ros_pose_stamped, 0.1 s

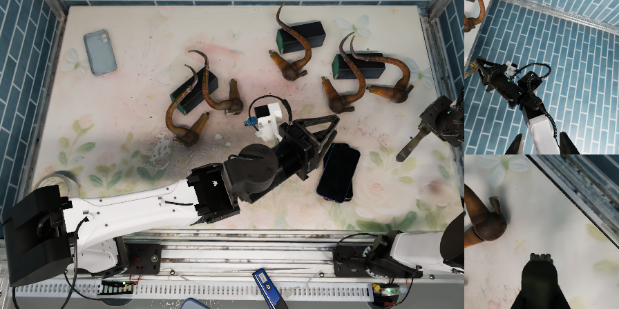R 325 -447 99, 44 -15 -88, -65 -74 -20, 22. L 211 -139 308, 59 -81 -2, 23 14 96, 33. Camera -30 22 843, 34 2 -94, 1 -100 -1
right_pose: {position: {x: 0.3249, y: -0.4470, z: 0.0988}, orientation: {x: -0.900, y: 0.363, z: -0.240, w: 0.015}}
right_gripper: {position: 0.0216}
left_pose: {position: {x: 0.2107, y: -0.1389, z: 0.3077}, orientation: {x: 0.645, y: 0.310, z: 0.126, w: 0.687}}
left_gripper: {position: 0.0332}

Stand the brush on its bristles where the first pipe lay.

right_pose: {position: {x: 0.2992, y: -0.4696, z: 0.0585}, orientation: {x: -0.921, y: 0.333, z: -0.189, w: -0.072}}
right_gripper: {position: 0.0000}
left_pose: {position: {x: 0.2102, y: -0.1358, z: 0.3090}, orientation: {x: 0.643, y: 0.314, z: 0.127, w: 0.687}}
left_gripper: {position: 0.0344}
